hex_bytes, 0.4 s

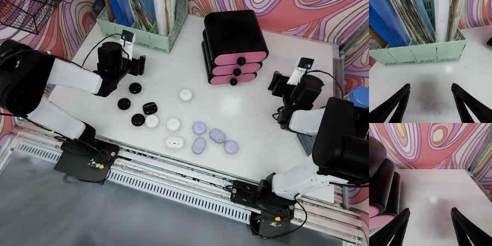R 378 603 440, 22 34 91, 97 2 -25, 74. L -193 615 550, 22 43 88, 95 12 -29, 75. Camera 696, 0 92 39, 100 0 0

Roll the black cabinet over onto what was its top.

8A880F970A5E75A6A978288BA577F67907C97F977E
